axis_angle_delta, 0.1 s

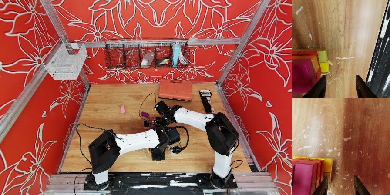R 271 11 63, -5 45 -89, 100 9 -1, 44. L 126 6 68, -1 1 -100, -100 0 1, 46. Camera -107 53 869, 63 1 -78, -1 -100 -2

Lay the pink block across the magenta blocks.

right position: 0.3 0.2 2.3; rotation: 0.68 -0.73 0.00 3.1; gripper: 3.2
left position: -0.2 0.0 1.9; rotation: -0.99 -0.10 0.00 2.3; gripper: 4.6
